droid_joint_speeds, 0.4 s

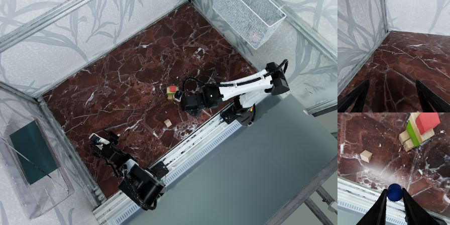R joints 63 80 59 -57 9 37, 148 -69 112, 23 13 -96, 42 -91 -2, 29. L joints 17 77 7 47 0 0, 312 395 70, 88 26 -40, 29 -96 0, 92. Camera -10 188 1064, 21 -16 -96, -60 -80 0

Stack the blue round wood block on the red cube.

[-0.42, 0.28, 0.35, -0.04, -0.08, -0.38, 0.81, 0.00, 0.00, 0.00, 0.00, 0.00, 0.00, 0.00]
